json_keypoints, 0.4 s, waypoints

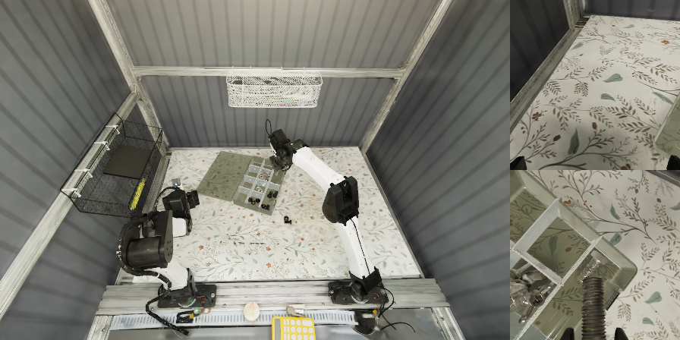R 520 -62 135, 51 -1 -86, 31 -93 19, 26. L 389 393 81, 85 33 -42, 33 -94 -9, 94. Camera -129 71 877, 63 -1 -77, -2 -100 0
{"right": {"points": [458.0, -61.7, 237.8, 512.3, -40.8, 130.3, 526.8, -84.0, 139.3]}, "left": {"points": [287.9, 353.5, 130.4, 408.0, 339.8, 75.4, 370.8, 447.1, 85.6]}}

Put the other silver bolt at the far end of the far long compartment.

{"right": {"points": [484.3, -84.2, 244.8, 539.9, -70.4, 138.9, 547.4, -88.7, 142.3]}, "left": {"points": [288.0, 353.6, 130.5, 408.1, 339.9, 75.5, 371.0, 447.2, 85.8]}}
